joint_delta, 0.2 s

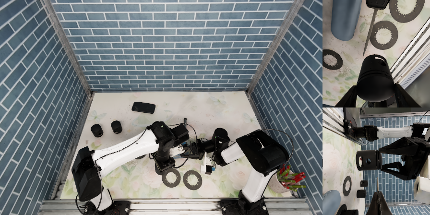R joints 23 105 26 77 -85 -91, 196 -41 153, -31 95 0, 0 0 100, 2. L joints -59 94 86 -82 -1 3, 150 58 174, 1 1 -100, -89 -46 -1, 56. Camera -130 62 889, 64 0 -77, -1 -100 0

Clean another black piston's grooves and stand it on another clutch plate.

R498503505499506503498 L493498500492504887459
